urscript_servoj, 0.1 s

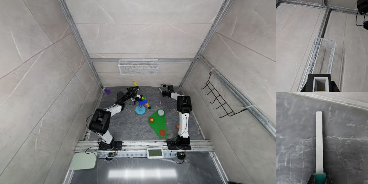R joints -1 138 98 -8 -11 -13, 607 -286 20, 66 18 -73, 28 -96 1, 16. L joints -19 96 52 57 33 76, 424 67 319, 61 -77 19, 1 -23 -97, 27. Camera -122 65 910, 65 -1 -76, -1 -100 0
servoj([-0.0190, 2.4113, 1.7079, -0.1333, -0.2007, -0.2269]) # right
rq_move(213) # right
servoj([-0.3247, 1.6769, 0.9097, 0.9918, 0.5749, 1.3285]) # left
rq_move(184) # left

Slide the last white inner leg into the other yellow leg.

servoj([-0.0177, 2.3738, 1.7232, -0.1841, -0.2012, -0.2251]) # right
rq_move(255) # right
servoj([-0.3247, 1.6770, 0.9097, 0.9930, 0.5749, 1.3285]) # left
rq_move(255) # left
